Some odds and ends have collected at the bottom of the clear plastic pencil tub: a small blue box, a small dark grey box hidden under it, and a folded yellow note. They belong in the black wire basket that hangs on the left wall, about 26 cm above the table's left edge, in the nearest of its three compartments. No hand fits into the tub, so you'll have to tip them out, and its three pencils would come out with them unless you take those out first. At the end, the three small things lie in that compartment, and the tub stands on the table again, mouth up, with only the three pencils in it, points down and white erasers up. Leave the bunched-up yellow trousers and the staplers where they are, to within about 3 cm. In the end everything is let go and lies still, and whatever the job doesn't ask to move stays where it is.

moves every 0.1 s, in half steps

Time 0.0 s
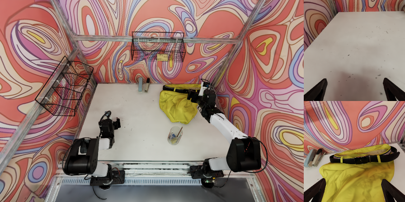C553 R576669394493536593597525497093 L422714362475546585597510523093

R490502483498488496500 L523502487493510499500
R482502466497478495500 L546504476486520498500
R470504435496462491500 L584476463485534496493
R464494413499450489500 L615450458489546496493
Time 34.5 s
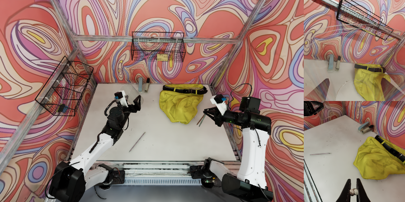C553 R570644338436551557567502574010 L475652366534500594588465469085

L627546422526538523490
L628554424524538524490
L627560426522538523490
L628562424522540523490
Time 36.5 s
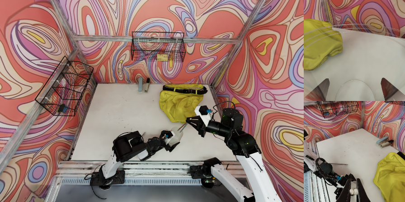C553 R544644325420535549554505584010 L541714328586517548549500413085

R504502522504512498491 L495500503
R505498520504510500491 L495500503
R504498518504508500491 L495500503
R502498514504506500491 L495500503
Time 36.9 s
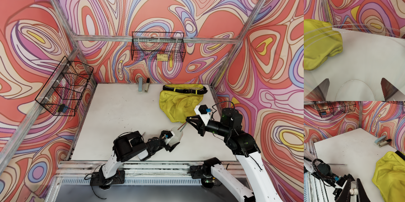C553 R544644327422535551556504583010 L541714328586517548549500413085

R501498513504506500491 L496500502
R502500508 L496500502
R500500504 L496500502
hold
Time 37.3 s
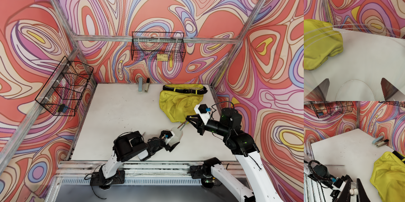C553 R544645328423535554558503581010 L541714328586516549549500413085

hold
hold
hold
hold
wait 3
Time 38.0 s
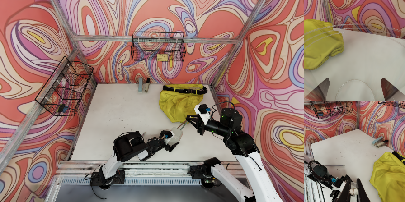C553 R544644328423534554558503581010 L541714328586516549550500413085

L500500500501500502514
L500500500501500502507
L500500500500500500506
hold
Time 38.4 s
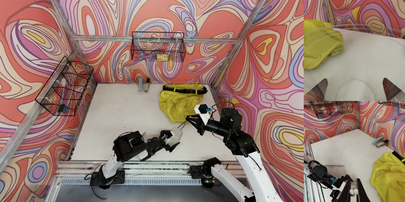C553 R544644328423534554558503581010 L541714328586516549550500413091

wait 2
R499512503503498501491 L488490492498500505500
R498522505508498503491 L476478487496500511500
R497564508511498504491 L444458469492500517500
R495590509512498503491 L422438455490500518500
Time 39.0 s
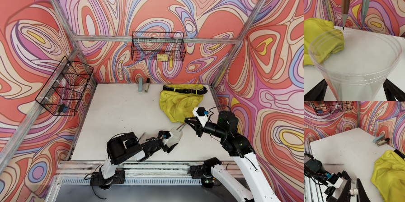C553 R544653328423534553558503581010 L535709325585520549550500413091

R496614506511498504491 L393456450478498530500
R496616506510498502491 L376486451466496542500
R496594506511498504491 L373520468452490558490
R495570504510498502491 L374544479437486569490
